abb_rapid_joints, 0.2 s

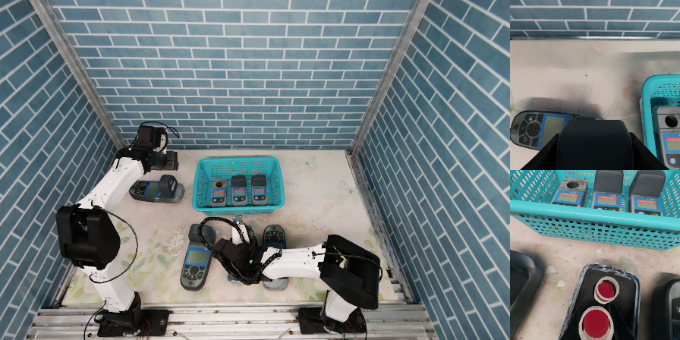R joints 68 93 47 -9 44 42, 243 -17 85, 79 12 -60, 18 -98 3, 24. L joints -6 106 95 -40 -5 -6, 496 260 197, 64 1 -77, 1 -100 0, 63. Camera -131 -52 890, 64 -2 -76, -2 -100 1
T_ROB_R: MoveAbsJ [67.8,92.7,46.8,-9.2,43.9,42.2], vmax, fine, tool0;
T_ROB_R: g_MoveTo 23.5;
T_ROB_L: MoveAbsJ [-6.5,106.0,95.4,-40.0,-4.5,-5.8], vmax, fine, tool0;
T_ROB_L: g_MoveTo 63.5;

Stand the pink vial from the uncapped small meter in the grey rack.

T_ROB_R: MoveAbsJ [67.6,91.8,46.4,-7.5,42.6,41.5], vmax, fine, tool0;
T_ROB_R: g_MoveTo 12.6;
T_ROB_L: g_MoveTo 53.0;
